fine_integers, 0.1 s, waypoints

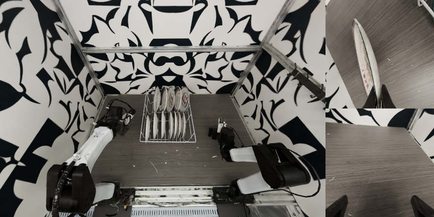R 369 -317 66, 87 -21 -44, -16 -98 14, 90. L 347 307 127, 51 10 -85, -50 -77 -39, 5. Camera -53 68 803, 63 -1 -78, -1 -100 1
36892,-31673,6611,24984,-934,15343,9040,34699,30701,12699,-26390,9027,-6815,528

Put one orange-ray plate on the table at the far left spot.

36893,-31674,6613,24984,-936,15344,9040,40713,35380,11839,-21338,10607,-7317,0
